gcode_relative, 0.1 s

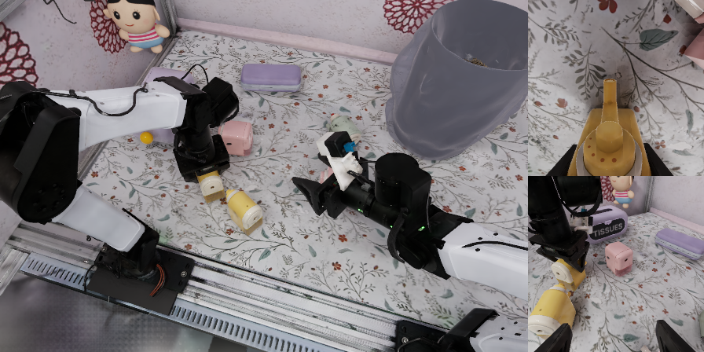R 219 15 159, 45 84 -32, 88 -47 0, 72. L 215 243 54, 5 4 -100, 62 -79 0, 47. Camera -134 -5 695, 50 16 -85, 28 -96 -2

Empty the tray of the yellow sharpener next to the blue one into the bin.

T1 G91 G1 X0.0 Y0.0 Z0.0 A0.0 B0.0 C0.0 S71.8
T2 G91 G1 X0.2 Y0.0 Z8.0 A0.0 B0.0 C0.0 S29.8
